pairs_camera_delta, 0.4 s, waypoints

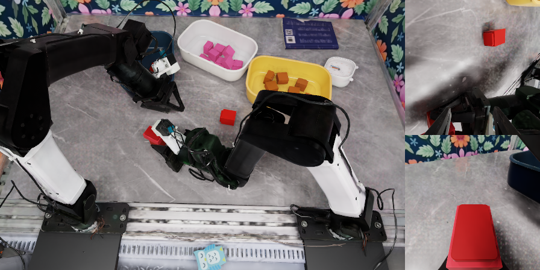R -121 20 757, -82 -26 51, 50 -76 41, 32. L -77 -71 713, 60 50 63, 73 -1 -69, 52. Camera 693, 0 -48 -88

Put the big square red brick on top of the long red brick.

R: position x=+0 y=+0 z=+0 grip=-7 | L: position x=+33 y=-15 z=+1 rotation rx=+15.6 ry=+16.8 rz=+9.9 grip=-1
